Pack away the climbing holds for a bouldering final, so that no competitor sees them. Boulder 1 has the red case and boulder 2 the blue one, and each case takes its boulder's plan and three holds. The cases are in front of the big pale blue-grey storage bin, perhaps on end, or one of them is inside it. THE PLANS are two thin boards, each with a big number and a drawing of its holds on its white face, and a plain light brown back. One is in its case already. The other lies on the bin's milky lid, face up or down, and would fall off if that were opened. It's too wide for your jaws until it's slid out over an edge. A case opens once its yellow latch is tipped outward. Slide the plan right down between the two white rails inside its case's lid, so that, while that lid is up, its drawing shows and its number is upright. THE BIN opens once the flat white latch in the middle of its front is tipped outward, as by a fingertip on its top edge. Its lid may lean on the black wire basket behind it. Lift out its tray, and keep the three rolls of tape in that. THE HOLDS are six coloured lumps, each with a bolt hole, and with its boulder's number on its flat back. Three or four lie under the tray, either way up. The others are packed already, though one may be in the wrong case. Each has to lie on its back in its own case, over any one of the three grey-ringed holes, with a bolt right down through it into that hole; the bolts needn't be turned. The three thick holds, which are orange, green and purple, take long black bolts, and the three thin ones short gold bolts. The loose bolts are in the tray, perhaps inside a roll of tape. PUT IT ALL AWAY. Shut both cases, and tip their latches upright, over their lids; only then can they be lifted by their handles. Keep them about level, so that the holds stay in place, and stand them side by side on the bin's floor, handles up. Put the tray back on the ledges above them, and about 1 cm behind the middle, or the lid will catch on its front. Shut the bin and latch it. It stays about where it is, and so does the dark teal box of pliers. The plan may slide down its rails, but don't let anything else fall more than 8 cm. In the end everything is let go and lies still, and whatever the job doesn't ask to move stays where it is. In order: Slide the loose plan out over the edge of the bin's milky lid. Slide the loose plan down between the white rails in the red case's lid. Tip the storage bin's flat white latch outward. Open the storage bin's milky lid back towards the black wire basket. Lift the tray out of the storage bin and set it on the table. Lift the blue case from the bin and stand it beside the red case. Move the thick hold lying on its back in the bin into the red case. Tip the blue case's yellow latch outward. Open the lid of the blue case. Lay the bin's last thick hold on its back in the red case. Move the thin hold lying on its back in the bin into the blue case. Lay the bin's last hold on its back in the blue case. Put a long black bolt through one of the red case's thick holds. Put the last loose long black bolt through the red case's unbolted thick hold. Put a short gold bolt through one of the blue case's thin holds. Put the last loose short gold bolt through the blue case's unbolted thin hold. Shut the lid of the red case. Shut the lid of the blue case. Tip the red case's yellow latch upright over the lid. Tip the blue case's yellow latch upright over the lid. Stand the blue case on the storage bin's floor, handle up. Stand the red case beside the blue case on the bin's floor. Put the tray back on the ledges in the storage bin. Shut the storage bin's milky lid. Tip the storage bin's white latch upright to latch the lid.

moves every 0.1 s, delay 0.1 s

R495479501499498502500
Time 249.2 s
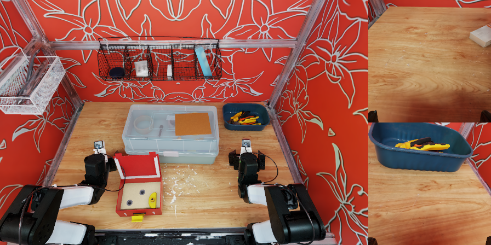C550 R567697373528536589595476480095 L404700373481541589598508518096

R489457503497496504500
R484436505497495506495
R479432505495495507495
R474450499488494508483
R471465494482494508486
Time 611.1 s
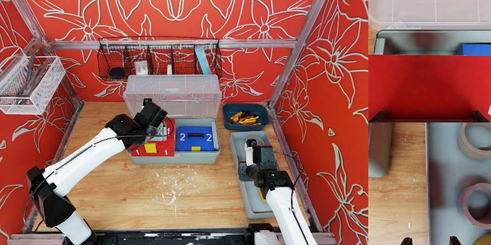C550 R557684347497580559600501503031 L463657373502575566600499499080

R501516502498498499500
R501513505
R502510508
R502509509
R502509509
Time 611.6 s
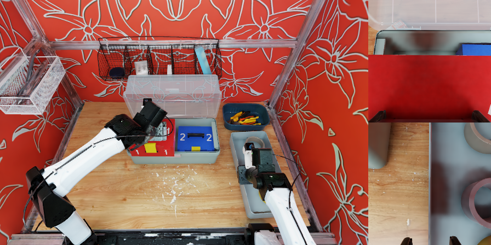C550 R557690346496582557600501507031 L463656373502575566600499499080

R502508508
R502505507
R502503506
R502502505
R502502504
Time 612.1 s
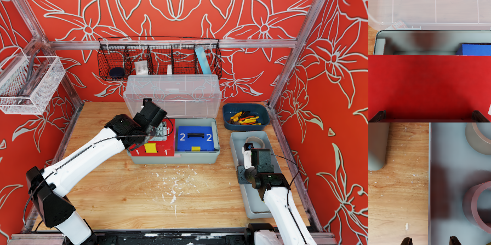C550 R557692347495582558600501507031 L463656373502575566600499499080

R502503503
R502503503
R502502502
R502501502
R502500501
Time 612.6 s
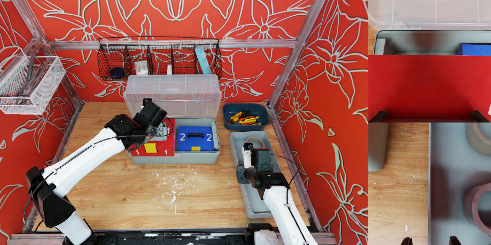C550 R557692348495582557600501507031 L463656373502575566600498499080

R502500501
hold
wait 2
R499507505 L499505513
R497513511 L498510525
R497522514 L500513538
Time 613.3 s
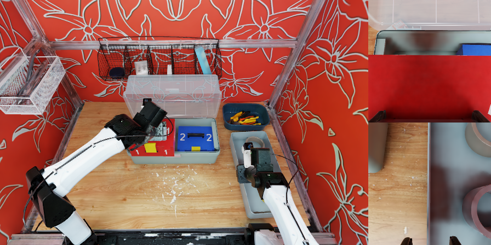C550 R557692349496582558600501507031 L463656373502575566600499499080

R498525514 L504516548
R498524514 L510523543
R497522515504501500500 L512527534500504498490
R497519515504501500500 L512531523500505498490
R497518514504501500500 L511536517499505498490
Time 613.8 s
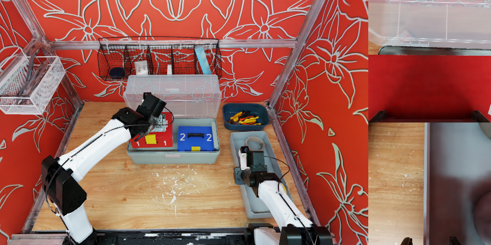C550 R557706352496584554600500506031 L461661387497574568600500504080

R498511509505501501500 L509541513498505498490
R498505504504501501500 L507543511497504499490
R497498503504501501500 L508540511498504499490
R498497503 L508537512498504498490
R498498501502501501469 L508536512499504498490
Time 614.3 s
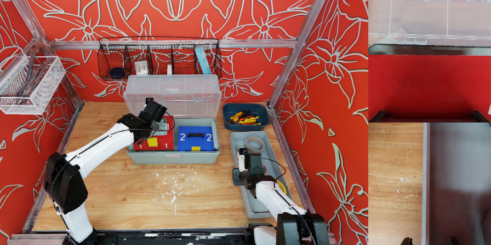C550 R557710354496583556600500506031 L461671390498574568600500503080

R498499500501501501469 L507536511499504498490
R497499499500500501488 L507537509498503498490
R500504497 L507538508498504498490
R500504498 L507537507498504498490
R500504498 L506537506498504498490
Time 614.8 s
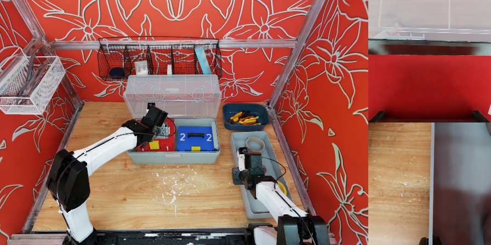C550 R556709354495581558600500507002 L461679392498573568600500503080

R500504498 L506535506498503498490
R500504498 L505534505498503498490
R500504498 L504532504498503498490
R500504498 L503531503498503498490
R501498494499501499499 L503530503498503499490
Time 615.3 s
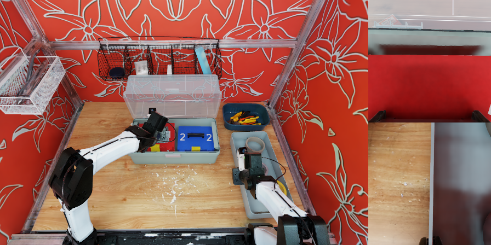C550 R556709354496581558600500507002 L461688393498573568600500502080

R502493491 L503530503498503499490
R502485493499501497499 L503527502498504499490
R501476497499501497499 L502523501498504499490
R499477503 L502519501497503499490
R499477508 L503516501497503498490
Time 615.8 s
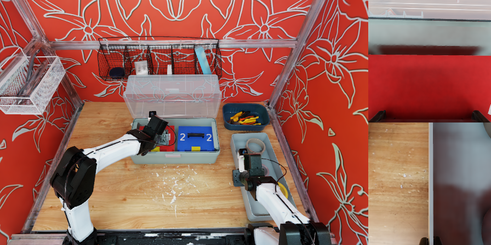C550 R556708352498583556600499506002 L461692393498573568600500502080

R501481509503500498499 L504515501497503498515
R502482509504499498499 L504516501497503498515
R502483509504499497499 L503516500497503499512
R502483509504499497499 L499523493493503502500
R502483509504499497499 L498527489491504503500
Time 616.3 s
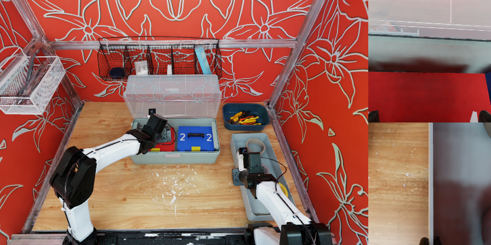C550 R556707351498584554600499505002 L462689396502568573600495502094

R502482510504499498499 L498527488491503504500
R502484510505499498499 L496513484491502504500
R502485511506499498499 L496497480492501504500
R502487511506499498499 L496483475492501503500
R502487511506499498499 L497466472494500502500
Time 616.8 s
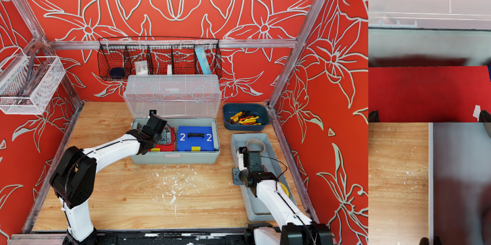C550 R556706351498585552600499505002 L462691395502571571600497500094

R502489510506499498499 L500451479
R502493507505500498499 L494446477505504496490
R501496505503500499499 L485453474507507496490
R501498504 L480465472506509498494
R500500502 L475475476508513498485
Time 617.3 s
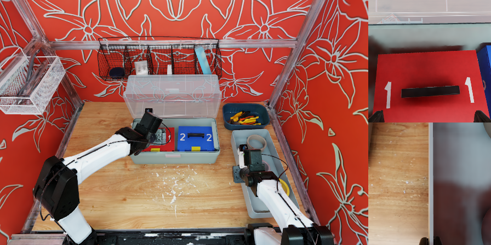C550 R556703353499583556600497506002 L459679384505573568600498495085

L471483479510517497485
L477489484509515497492
L480484486511518496486
L483480486514521494486
L484483487512518495492
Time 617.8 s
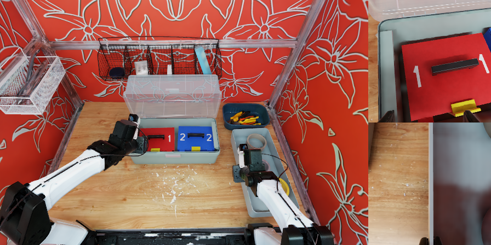C550 R556702354499582557600497506002 L445678376517569571598496480061

L483481485513520495485
L485479484514523495485
L487485484512520496492
L486484482513522496485
L487483480514525495485
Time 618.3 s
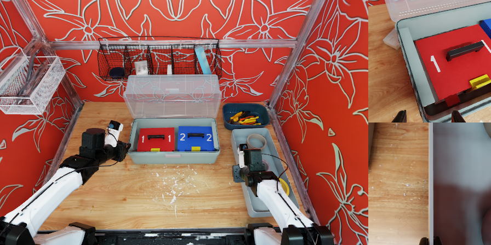C550 R556702354499582557600497506002 L432676370533560573593495463040

L488486481512522496492
L489485479513523496486
L494486478512524496486
L491489476511523496492
L499491480508519497500
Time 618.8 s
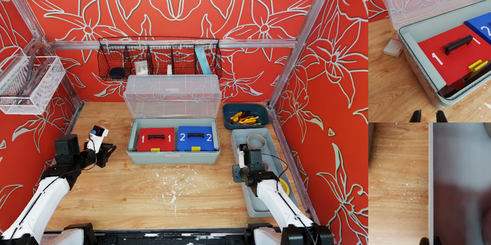C550 R556703354499582557600497506002 L420673366548550572584496446016

L504492480507519497485
L505494481506517497485
L499494483505514497500
L500494486505512497500
L502492487504512497500
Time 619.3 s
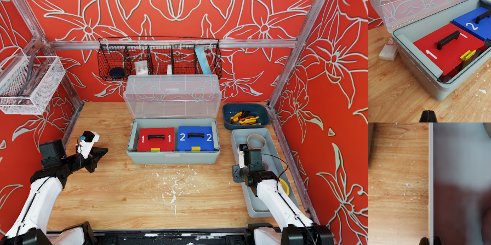C550 R556703354499582557600497506002 L416673361559545567576498435000

L502489489505511497500
L501487490505510497500
L501487491505509498500
L502488491505509498500
L505489493504507497500
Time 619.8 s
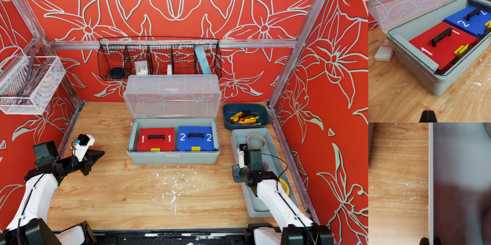C550 R556703354499582557600497506002 L413673359564542564571499430000

L506489494503506497500
L507489495502505497500
L506489497502504497500
L505489497502503497500
L505489498502502497500
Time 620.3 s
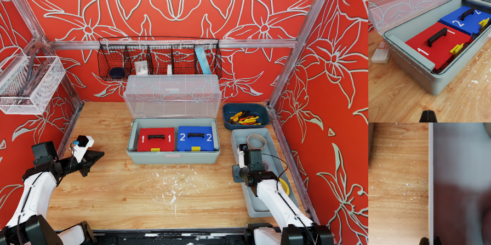C550 R556703354499582557600497506002 L414673357567541562568500426000

L504491498502502498500
L503493498
L502495499
L501497499
hold
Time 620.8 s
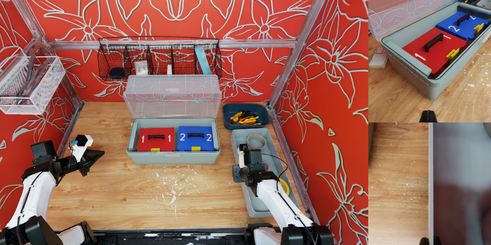C550 R556703354499582557600497506002 L415671357569539561566500425000

hold
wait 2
R499482497500498500499
R499464495500496500499
R499447494501494500499
R499434497503493500499
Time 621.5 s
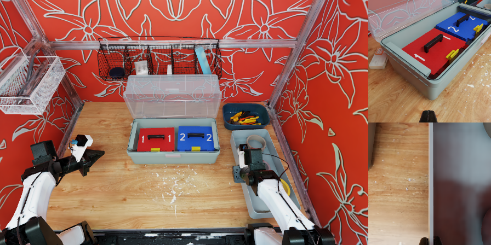C550 R556702352498584555600498507002 L415670357569538561566500425000

R500434495502492499499
R499441489499492499499
R492448481496488499499
R486452475496484499499
R477462470497479499499
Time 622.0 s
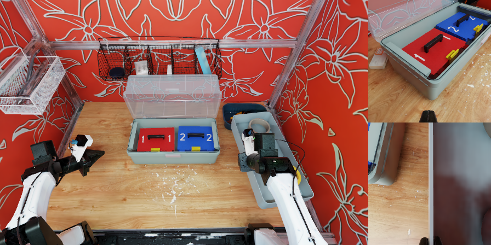C550 R556677353494581559599497514002 L415670357569538561566500425000

R470471467498475499499
R463483464498472500499
R458488463498470500499
R459488470499471501499
R460486476501471501499
